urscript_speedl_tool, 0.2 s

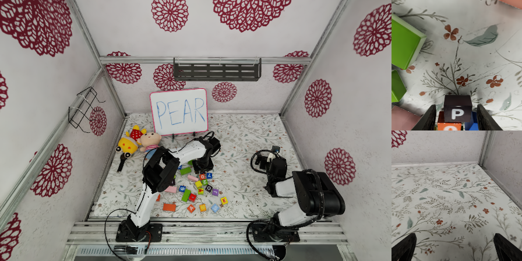R 400 803 485, 21 32 92, 98 -4 -21, 93. L 35 864 418, 0 100 -1, 96 0 28, 47. Camera 884, 0 77 64, 100 0 0

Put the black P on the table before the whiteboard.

speedl(in_tool([0.000, 0.000, 0.000, 0.00, 0.00, 0.00]), a=5) # right
rq_move(0) # right
speedl(in_tool([-0.002, -0.004, 0.004, 0.05, -0.02, 0.00]), a=5) # left
rq_move(192) # left
